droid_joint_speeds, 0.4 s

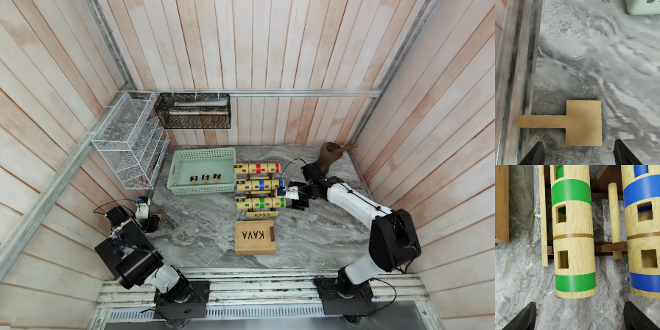R joints 19 91 63 -36 -21 -68, 329 -125 120, 26 49 -83, 96 -3 28, 71. L joints 47 89 39 -11 27 38, 279 490 41, 61 0 -79, 1 -100 1, 56. Camera -118 62 904, 63 -1 -77, -2 -100 0

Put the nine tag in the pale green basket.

[0.00, 0.00, 0.00, 0.00, 0.00, 0.00, 0.23, -0.01, 0.08, -0.03, 0.11, -0.01, 0.00, 0.42]
